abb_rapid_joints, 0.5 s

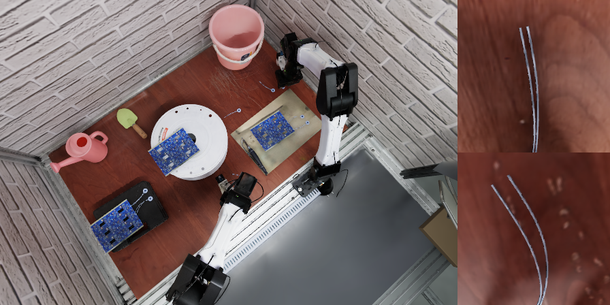R joints -24 128 98 -59 -1 -2, 389 -482 15, 0 0 -100, -39 -92 0, 36. L joints -66 105 63 -47 0 -61, 127 20 20, 1 -1 -100, -9 -100 1, 36. Camera 145 41 918, 17 -14 -98, -63 -78 0
T_ROB_R: MoveAbsJ [-24.1,128.0,97.7,-59.1,-0.5,-2.1], vmax, fine, tool0;
T_ROB_R: g_MoveTo 35.5;
T_ROB_L: MoveAbsJ [-65.9,104.5,62.9,-47.3,-0.5,-60.8], vmax, fine, tool0;
T_ROB_L: g_MoveTo 35.5;

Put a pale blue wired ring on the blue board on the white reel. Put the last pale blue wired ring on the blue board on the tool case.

T_ROB_R: MoveAbsJ [-24.3,128.0,96.4,-57.6,-1.1,-2.2], vmax, fine, tool0;
T_ROB_R: g_MoveTo 35.9;
T_ROB_L: MoveAbsJ [-65.8,105.9,62.1,-45.6,-0.6,-61.0], vmax, fine, tool0;
